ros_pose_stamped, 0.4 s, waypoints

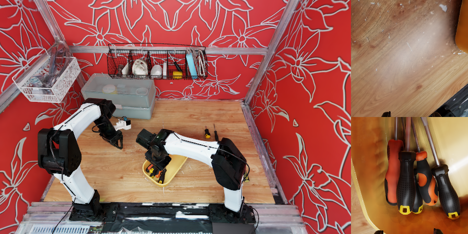R 193 39 107, 10 18 -98, -59 -78 -20, 42. L 272 234 135, -21 -27 -94, -55 -76 34, 35. Camera -158 -47 850, 66 0 -75, 1 -100 1
right_pose: {position: {x: 0.1931, y: 0.0394, z: 0.1070}, orientation: {x: -0.944, y: 0.314, z: -0.019, w: 0.101}}
right_gripper: {position: 0.0422}
left_pose: {position: {x: 0.2723, y: 0.2337, z: 0.1347}, orientation: {x: 0.936, y: -0.304, z: -0.060, w: 0.164}}
left_gripper: {position: 0.0350}

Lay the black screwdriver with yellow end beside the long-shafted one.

right_pose: {position: {x: 0.1925, y: 0.0450, z: 0.0929}, orientation: {x: -0.943, y: 0.315, z: -0.035, w: 0.104}}
right_gripper: {position: 0.0423}
left_pose: {position: {x: 0.2721, y: 0.2337, z: 0.1346}, orientation: {x: 0.936, y: -0.304, z: -0.061, w: 0.164}}
